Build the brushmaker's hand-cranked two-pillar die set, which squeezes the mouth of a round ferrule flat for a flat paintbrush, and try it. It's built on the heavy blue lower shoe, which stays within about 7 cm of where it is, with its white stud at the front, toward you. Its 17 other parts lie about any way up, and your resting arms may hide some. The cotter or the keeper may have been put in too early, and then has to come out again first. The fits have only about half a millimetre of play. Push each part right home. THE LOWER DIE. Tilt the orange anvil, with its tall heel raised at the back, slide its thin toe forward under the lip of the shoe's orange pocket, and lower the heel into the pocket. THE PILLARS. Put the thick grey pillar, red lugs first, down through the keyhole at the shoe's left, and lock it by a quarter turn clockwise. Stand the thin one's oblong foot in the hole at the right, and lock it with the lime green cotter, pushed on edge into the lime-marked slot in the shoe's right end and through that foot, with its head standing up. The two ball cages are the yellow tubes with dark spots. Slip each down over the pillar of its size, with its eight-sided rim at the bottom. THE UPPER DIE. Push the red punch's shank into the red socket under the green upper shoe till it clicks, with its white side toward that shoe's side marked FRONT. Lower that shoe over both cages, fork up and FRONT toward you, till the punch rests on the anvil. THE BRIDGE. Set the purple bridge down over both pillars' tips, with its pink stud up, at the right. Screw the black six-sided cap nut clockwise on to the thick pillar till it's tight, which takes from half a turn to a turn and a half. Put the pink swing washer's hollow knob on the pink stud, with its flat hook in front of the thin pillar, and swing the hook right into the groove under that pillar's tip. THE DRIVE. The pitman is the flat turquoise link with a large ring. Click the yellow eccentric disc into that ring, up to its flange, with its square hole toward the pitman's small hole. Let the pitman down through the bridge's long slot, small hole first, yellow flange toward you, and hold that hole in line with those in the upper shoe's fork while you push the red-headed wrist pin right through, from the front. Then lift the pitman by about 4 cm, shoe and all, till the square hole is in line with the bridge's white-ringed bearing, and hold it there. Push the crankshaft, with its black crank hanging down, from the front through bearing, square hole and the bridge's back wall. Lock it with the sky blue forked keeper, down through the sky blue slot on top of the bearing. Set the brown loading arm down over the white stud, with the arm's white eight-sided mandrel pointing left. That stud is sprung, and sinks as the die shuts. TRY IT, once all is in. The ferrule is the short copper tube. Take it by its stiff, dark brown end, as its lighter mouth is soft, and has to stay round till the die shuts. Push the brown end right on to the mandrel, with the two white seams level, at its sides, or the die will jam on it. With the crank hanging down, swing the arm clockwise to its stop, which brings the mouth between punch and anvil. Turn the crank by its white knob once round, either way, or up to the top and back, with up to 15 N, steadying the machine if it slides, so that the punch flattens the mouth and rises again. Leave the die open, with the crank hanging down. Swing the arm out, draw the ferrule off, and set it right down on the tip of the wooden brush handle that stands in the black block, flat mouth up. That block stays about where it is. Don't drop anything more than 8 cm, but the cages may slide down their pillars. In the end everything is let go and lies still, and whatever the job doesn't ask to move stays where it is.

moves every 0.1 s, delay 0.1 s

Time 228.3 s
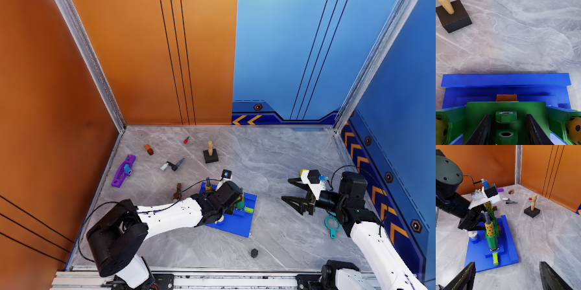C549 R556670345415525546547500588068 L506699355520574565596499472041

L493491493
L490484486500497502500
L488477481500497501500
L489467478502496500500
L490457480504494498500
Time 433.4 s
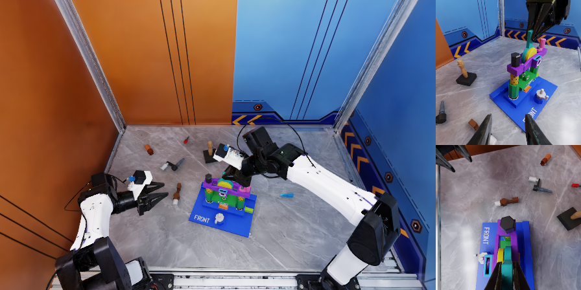C549 R504665355432571518527501596009 L455669345585525546548499412038

R501508499
R501506500
R500502500
hold
hold
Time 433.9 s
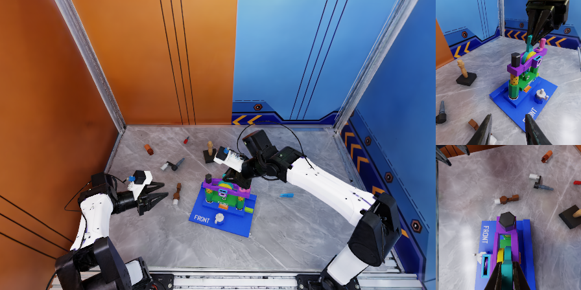C549 R505668355432571518527501596009 L455669345585525546548499412038

hold
hold
hold
hold
hold
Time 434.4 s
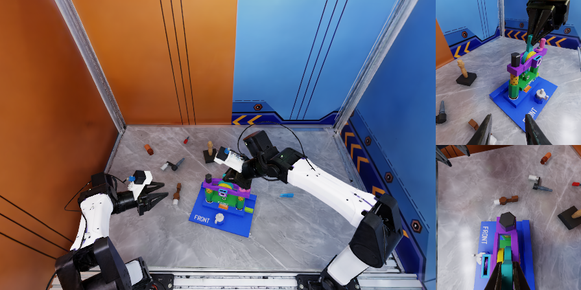C549 R505668355432571519527500596009 L455669345585525546548499412038

hold
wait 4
R500500500
R499501500
R499501499
hold
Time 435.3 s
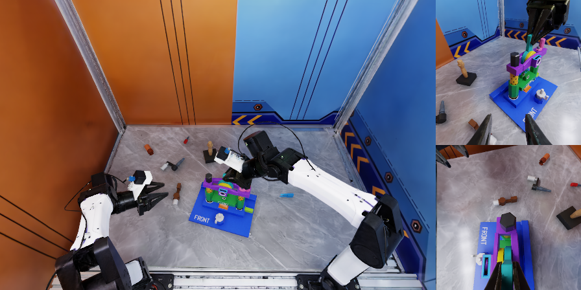C549 R505668355432570520528500596009 L455669345585525546548499412038

R500500500
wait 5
R499500500
R499501499
R499502499
R499503499
R499503500
R499504500
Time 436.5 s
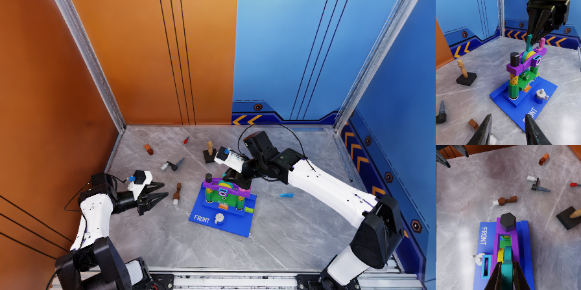C549 R505668355432570520528499596009 L455669345585525546548499412038

R500505500
R500506500
R500507499
R500507499
R501506499
R501505499
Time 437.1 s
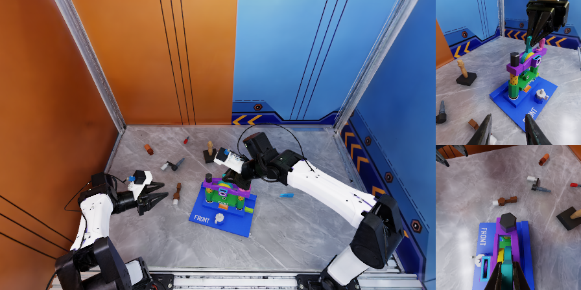C549 R504669355431570521528499596009 L455669345585525546548499412038

R501505499
R501505499
R501505499
R501505499
R501505499
R501505499
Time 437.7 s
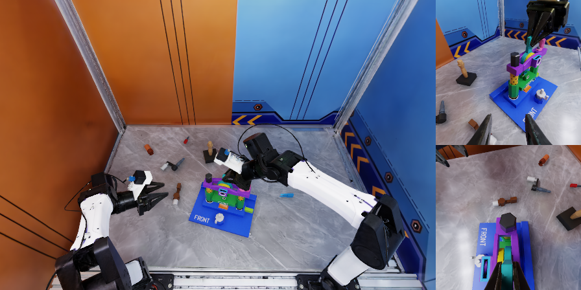C549 R504669355431569521528499596009 L455669345585525546548499412038

R501504500
R501504500
R501503500
R501502500
R501502500
R501502500
R500502499
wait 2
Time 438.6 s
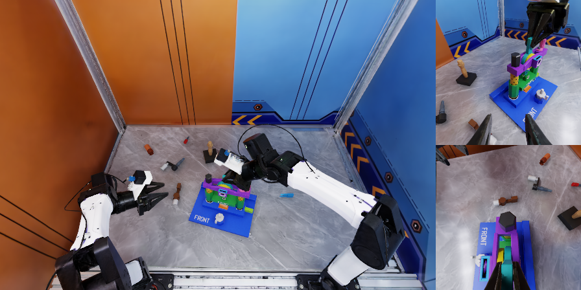C549 R504670355431570520528500596009 L455669345585525546548499412038

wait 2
R500503501
R500506501
R499506501
R499509500
R498508501
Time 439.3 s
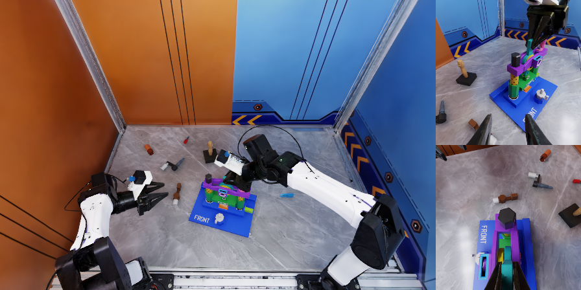C549 R505671354432571520529500596009 L455669345585525546548499412038

R498506501
R497502501
R496499501
R496499501
R497499502
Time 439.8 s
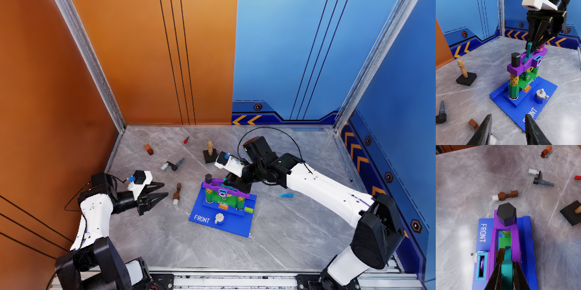C549 R505673354433572520529500596009 L455669345585525546548499412038

R497499502
R497499501
R497498501
R497498501
R498498501
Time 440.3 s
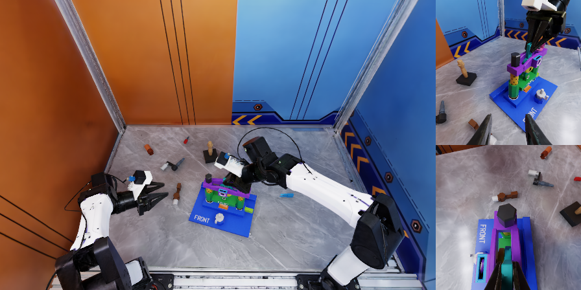C549 R505674355432571520529500596009 L455669345585525546548499412038

R499498500
R499498500
R500498500
hold
L496507509498499504500
L492515519496497508500
L486523534494495512500
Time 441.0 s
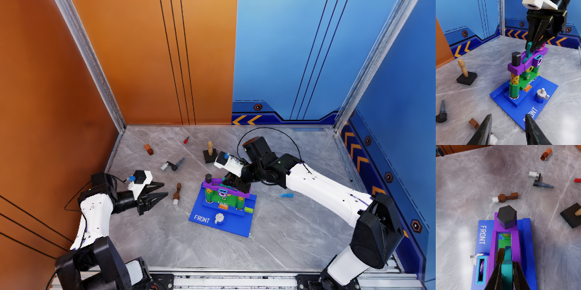C549 R505673355432570520528500596009 L454670346585526546548499412038

L483528545492493515500
L480532560492489517500
L477535571493485518500
L477534580495481517500
L477531586497477516500
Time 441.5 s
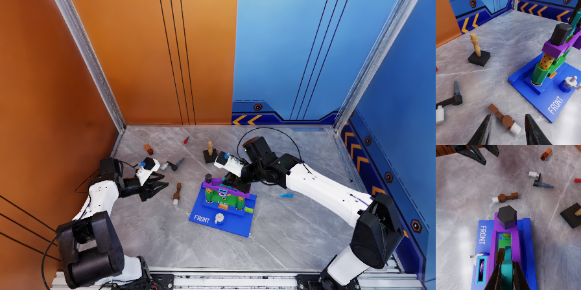C549 R505673355432570520528500596009 L450682363575546547555496416038

L479525590501474513500
L481520592504471511500
L485515593508469506500
L488511594511467503500
L493507589514467499500
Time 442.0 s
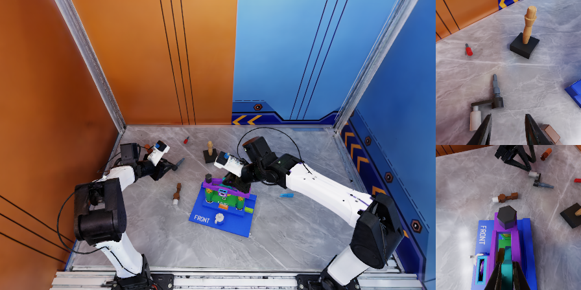C549 R505673355432570520528500596009 L447695391556558559573500431038

L496503584516468496500
L500499573518470493500
L502497565518473491500
L503498551517477491500
L504499542516481491500
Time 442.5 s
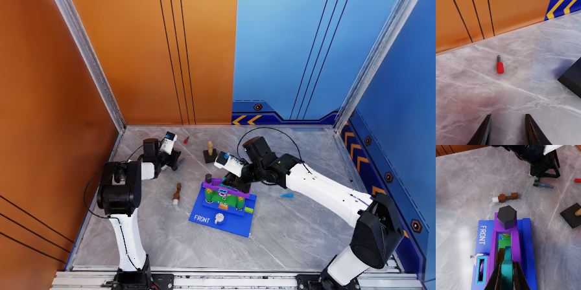C549 R505673355432570520528500596009 L450706417535551578591503458038

L502501528512487493500
L502503519509491496500
L499497512508494498500
L499492510507496499500
L499490508507497499500
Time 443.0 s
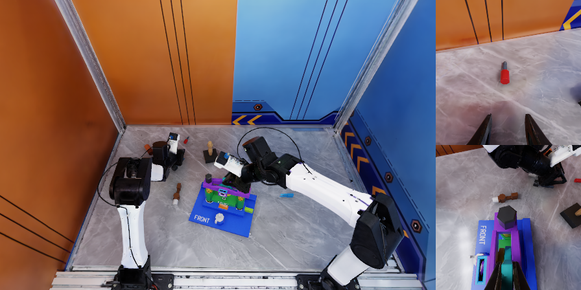C549 R505673355432570520528500596009 L453712425527544586596498470038

L499491507506498500500
L499492507506498500500
L499493506505498500500
L499494505504498500500
L500496503
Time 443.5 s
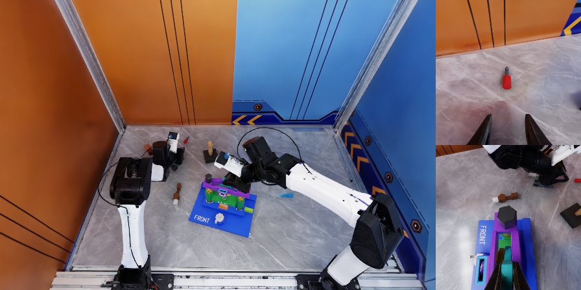C549 R505673355432570520528500596009 L452711426526541587596499472038

L500497502
hold
hold
hold
hold
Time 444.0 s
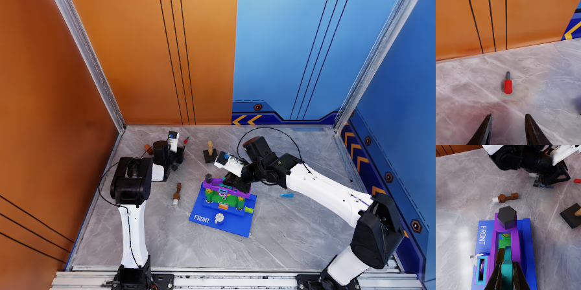C549 R505673355432570520528500596009 L452709427525539589596500473038

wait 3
L501505504
L502509509498500500500
L505512518
L507515523497500500500
L508515523497500500500
L507516520496500500500
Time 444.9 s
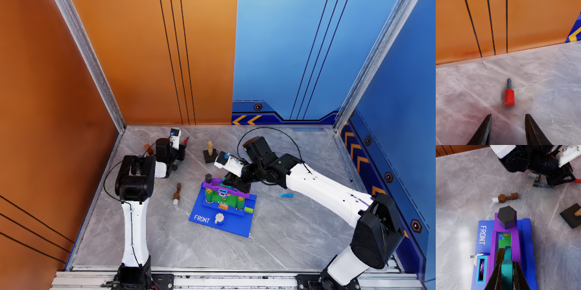C549 R505673355432570520528500596009 L454712434525537589596500473038

L505515515496500500500
L504514513496500500500
L503512511
L503511509498500500500
L503509505
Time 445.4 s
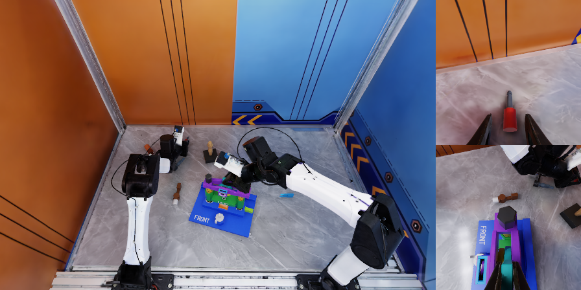C549 R505673355432570520528500596009 L456715442526538589596500472038

L502508501
L501506499
L500503499
L500503499
L500503499
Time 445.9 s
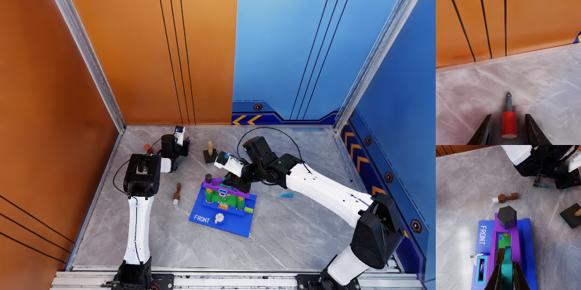C549 R505673355432570520528500596009 L457716443526538589596499472038

L500502499
hold
hold
hold
hold
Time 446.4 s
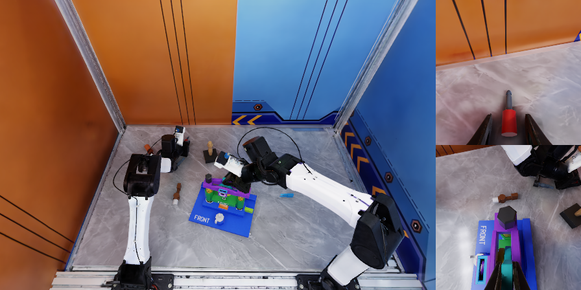C549 R505673355432570520528500596009 L457717443526539588596499472038

hold
L500499500500500500461
L500499500500500500461
L500499500500500500483
L500500500500500500487
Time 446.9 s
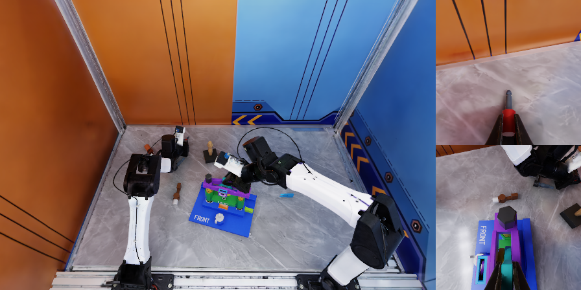C549 R505673355432570520528500596009 L457717443526540588596499472014

L500499500500500500487
L500500500500500500487
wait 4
L500495499499500500490
L500490498498500501490
L500481498497500501490
L500472498496500500490
L501455501497499500490
L503439505
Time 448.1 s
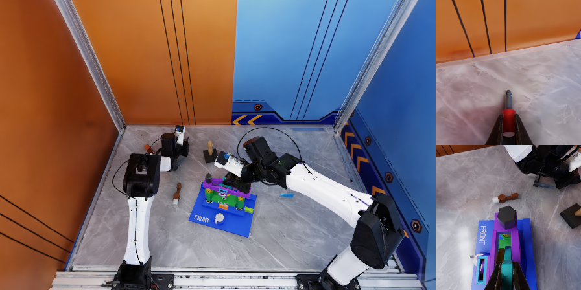C549 R505673355432570520528500596009 L457716442525544586596498473014

L508416507504498497490
L512402505506498496490
L518395498508498494490
L521395492509497492490
L524400484509497490490
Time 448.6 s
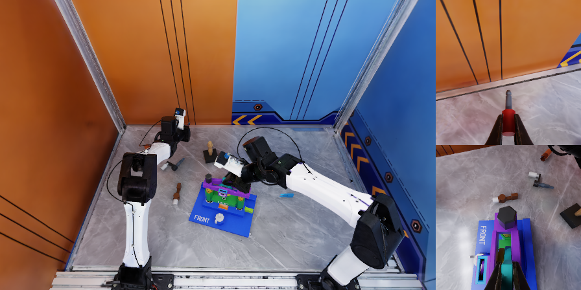C549 R505673355432570520528500596009 L460693445525541588596496474014

L525404479510497489490
L526406474510497487490
L526406470511496486490
L526407464512496484490
L526410459513497482490
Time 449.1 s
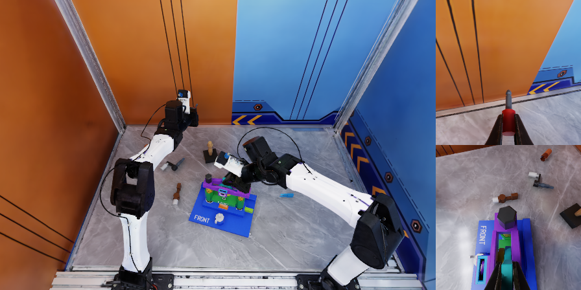C549 R505673355432570520528500596009 L474656437529526592595485474014

L524416453512497480490
L522421451512498478490
L520424447513498476490
L518424444514499474490
L514425439514500471490
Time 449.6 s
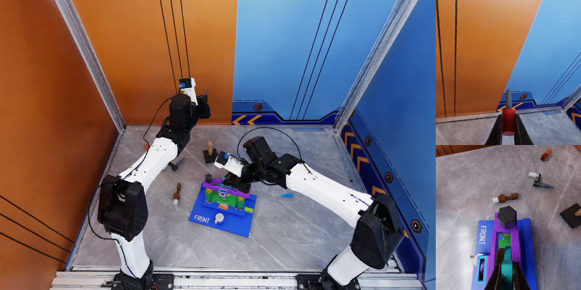C549 R505673355432570520528500596009 L487628419533507594590466471014

L511424436514501469490
L505427431514502466490
L501430428513503464490
L496438425512505462490
L492443423510506460490
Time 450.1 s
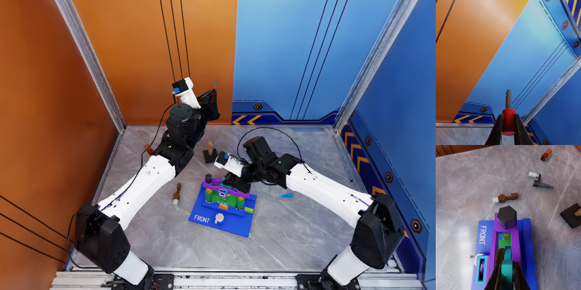C549 R505673355432570520528500596009 L495605394536483592570440462014

L486455420507507457490
L481463419504509455490
L478484420498510456490
L477501422493510458490
L487531434486508471490
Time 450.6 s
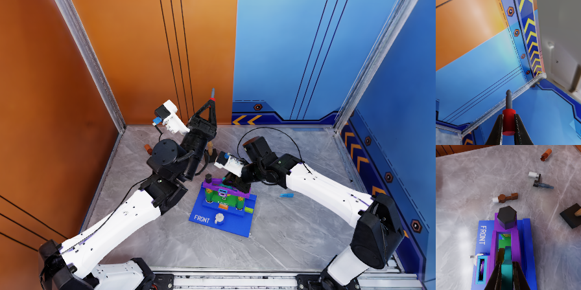C549 R505673355432570520528500596009 L494593361533463587528416453014

L495553447481506482490
L504570466480502499490
L511580478481499512490
L513577486485497521490
L512571488488496525490
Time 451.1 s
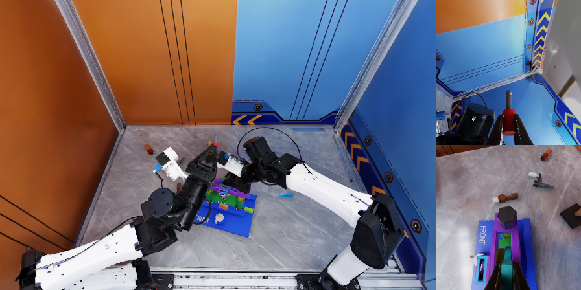C549 R505673355432570520528500596009 L498613341539477589513405470014

L507560490492496525490
L504553492494496525490
L502551494496496527490
L502552494497497528490
L501554493498497531490
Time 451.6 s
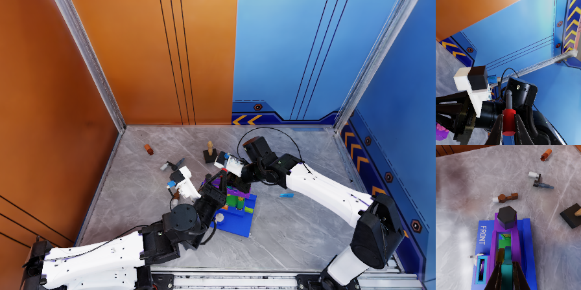C549 R505673355432570520528500596009 L503632336542497591537409480014

L501555492499498533490
L498552492500498533490
L496549493501498532490
L493550493503498534490
L491553492504498537490
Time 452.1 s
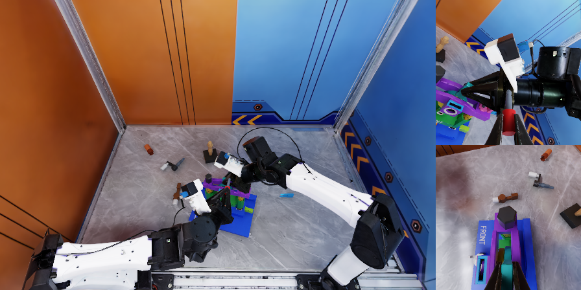C549 R505673355432570520528500596009 L506649332540513591565426482014

L490556492506499539490
L489555493507499539490
L489551496508500536490
L489545499508500534490
L491541503508501530490
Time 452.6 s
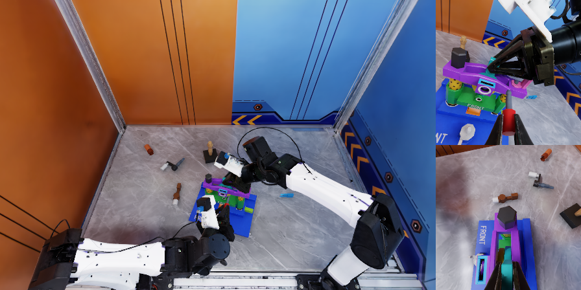C549 R505673355432570520528500596009 L506668329535523591588457478014

L493537506509502526490
L494536512509503521490
L494534518509503516490
L495527524507501509490
L498521524505502504490
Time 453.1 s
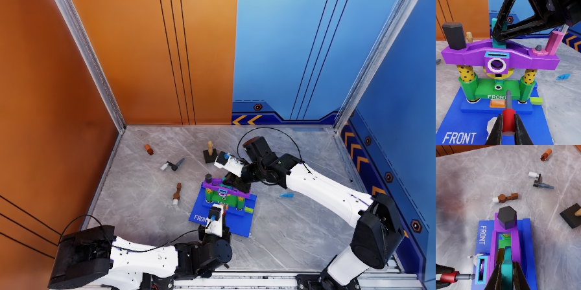C549 R505673355432570520528500596009 L503688332528527592596494473014

L499515519503501502490
L497514514502500502490
L497508508
L496504504
L496500501
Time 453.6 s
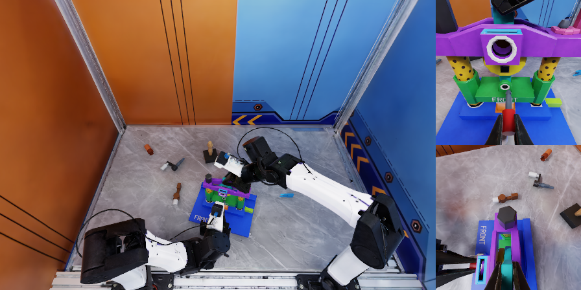C549 R505673355432570520528500596009 L503695338525527593597499474014

L496500501
L495501501
L495502500
L495502500
L497500500
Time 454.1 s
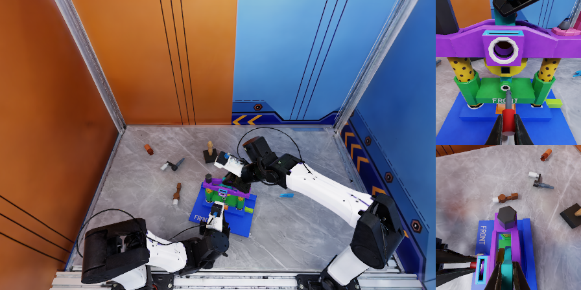C549 R505673355432570520528500596009 L502695339526526593596499474014

hold
hold
hold
hold
L500500501500501499490
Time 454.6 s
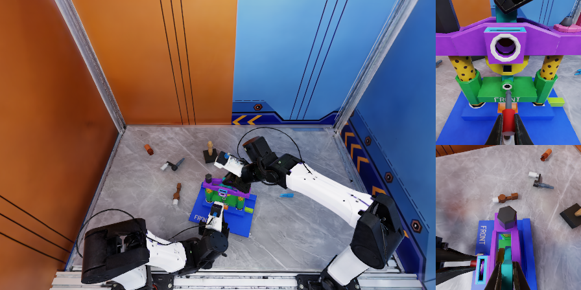C549 R505673355432570520528500596009 L502696339525526593596500474014

hold
L500503502499501499490
L500504501
L500504502
L501504502
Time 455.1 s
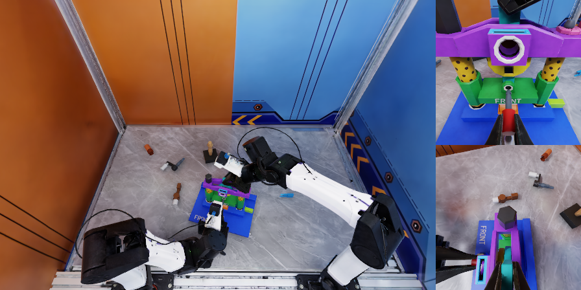C549 R505673355432570520528500596009 L502696339526526593596499473014

L502503503
L502504502
L502505503
L502505503
L502504502
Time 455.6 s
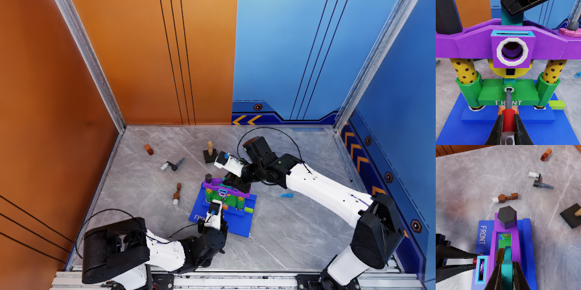C549 R505673355432570520528500596009 L501696340527526593596498473014

L502504501
L502503500
L502503501
L502504501
L502503501
L502501500
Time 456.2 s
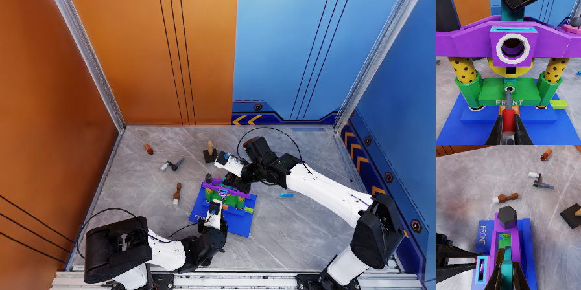C549 R505673355432570520528500596009 L501697341527527593596499473014

L502498500
L502498500
L502498500
L501499500
hold
hold
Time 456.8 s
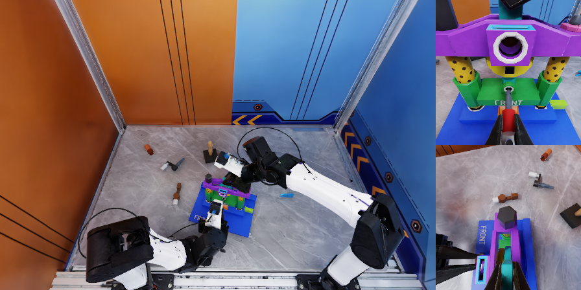C549 R505673355432570520528500596009 L502697341527527593596499473014

hold
L501500501
L501500502
L502500503
L501500503
L501500504
L501500504
L501500504
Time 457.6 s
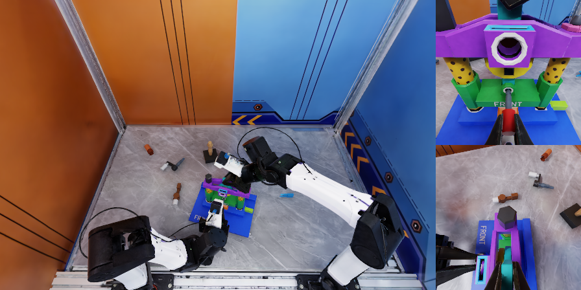C549 R505673355432570520528500596009 L502697342526527593596499473014

L501500504
L501500503
L501500502
hold
hold
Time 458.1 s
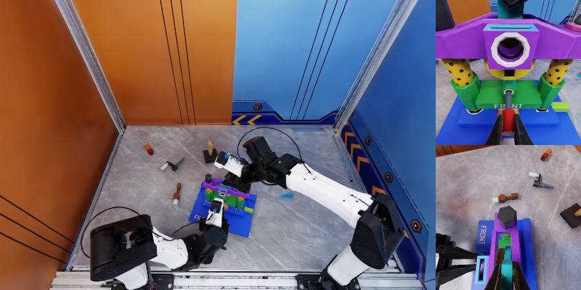C549 R505673355432570520528500596009 L502697342526527593596499473014

hold
hold
hold
hold
hold
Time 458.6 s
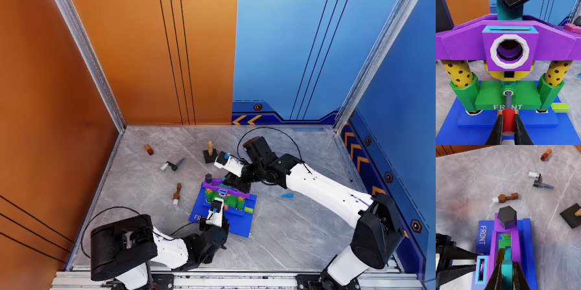C549 R505673355432570520528500596009 L503697343527527593596499473014

L501499503
L503499505500501501490
L503499507
L503499507
L503499507
L503499507
L503500508
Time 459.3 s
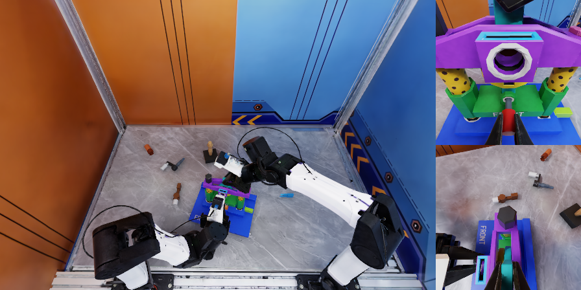C549 R505673355432570520528500596009 L503697345527527592596500472014

L503499508
L502498508500500499490
L502497507500499499490
L502495508501499498490
L502493510501498497490
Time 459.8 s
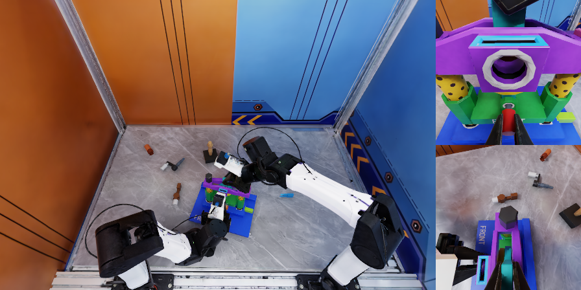C549 R505673355432570521528500596009 L504697347527527592596500472014

L502491511502498496490
L502489512502497495490
L502488513503497494490
L502486515503496494490
L502486514503496494490
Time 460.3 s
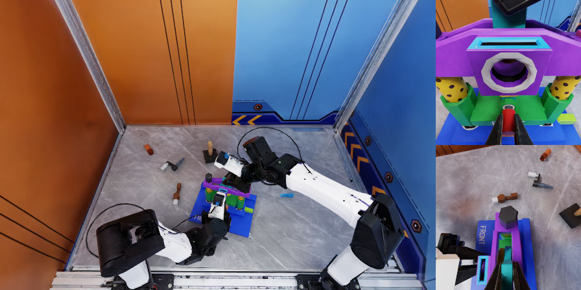C549 R505673355432570521528500596009 L504697348527527592596500472014

L500500500500500500490
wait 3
L499500499499499500490
L497500496498499501490
L499499499
L500497501499499500490
L499497503
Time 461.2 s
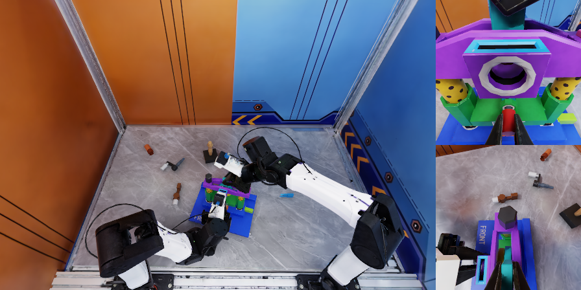C549 R505673355432570520528500596009 L504697348526528592596501472014

L499497504
L499496503
L500496502
L501496502
L502496501500499498490
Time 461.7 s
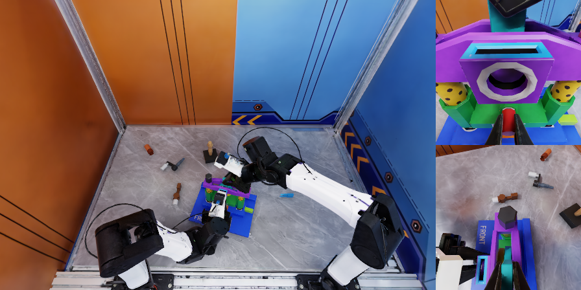C549 R505673355432570520528500596009 L504697348526528592596501472014

L502497501
L501499501501499497490
L500499501
L498500501
L497500500500500498490
